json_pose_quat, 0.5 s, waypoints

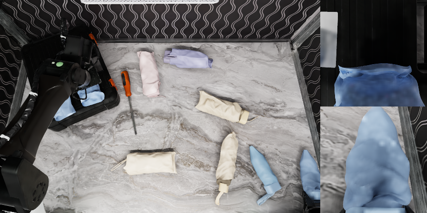R 140 -500 29, 78 -15 -61, 0 -97 23, 52. L 521 262 107, 38 23 -90, 43 -90 -5, 55. Camera 205 -3 754, 32 0 -95, 0 -100 0
{"right": {"position": [0.140, -0.500, 0.029], "rotation": [0.107, 0.897, 0.049, 0.427], "gripper": 0.052}, "left": {"position": [0.521, 0.262, 0.107], "rotation": [0.072, -0.951, -0.210, -0.215], "gripper": 0.055}}

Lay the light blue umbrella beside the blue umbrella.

{"right": {"position": [0.145, -0.470, 0.023], "rotation": [0.049, 0.888, 0.026, 0.456], "gripper": 0.011}, "left": {"position": [0.531, 0.258, 0.103], "rotation": [0.055, -0.951, -0.205, -0.224], "gripper": 0.015}}
